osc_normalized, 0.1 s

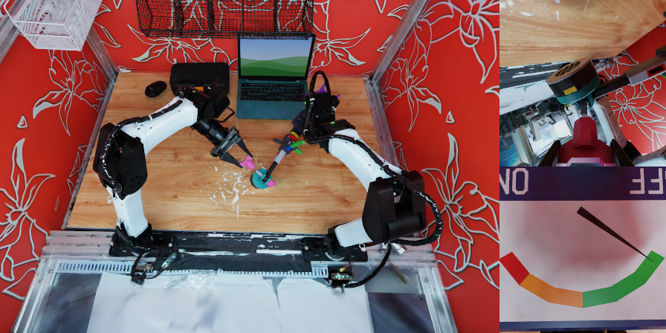R 384 -205 146, 67 10 -74, -45 -74 -51, 33. L 225 -13 178, -45 -73 -51, 59 -67 44, 42. Camera -154 -33 869, 46 0 -89, 2 -100 1

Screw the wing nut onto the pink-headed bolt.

[0.000, 0.000, 0.000, 0.000, 0.000, 0.000, 0.56, -0.004, -0.007, -0.007, -0.017, 0.012, 0.001, 0.22]
